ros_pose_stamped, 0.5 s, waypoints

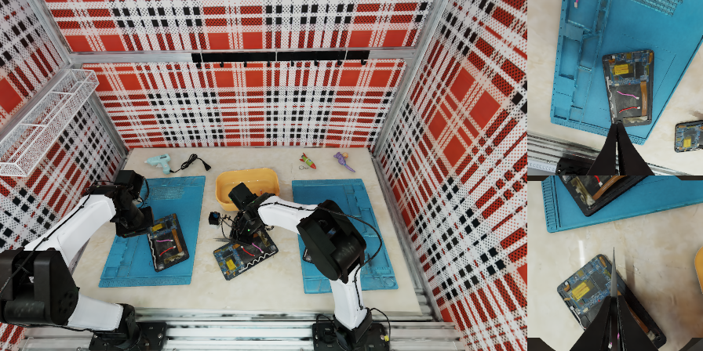R 277 30 56, 0 47 -88, 99 -11 -6, 8. L 276 310 118, 15 6 -99, 34 -94 0, 0. Camera -135 -86 873, 65 2 -76, 1 -100 -2
right_pose: {position: {x: 0.2769, y: 0.0298, z: 0.0558}, orientation: {x: -0.728, y: -0.641, z: -0.159, w: 0.183}}
right_gripper: {position: 0.0076}
left_pose: {position: {x: 0.2760, y: 0.3095, z: 0.1177}, orientation: {x: -0.981, y: -0.174, z: -0.081, w: 0.016}}
left_gripper: {position: 0.0000}

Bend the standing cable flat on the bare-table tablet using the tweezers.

right_pose: {position: {x: 0.3254, y: 0.1001, z: 0.0651}, orientation: {x: -0.916, y: -0.280, z: -0.271, w: 0.094}}
right_gripper: {position: 0.0000}
left_pose: {position: {x: 0.2758, y: 0.3100, z: 0.1169}, orientation: {x: -0.981, y: -0.172, z: -0.082, w: 0.019}}
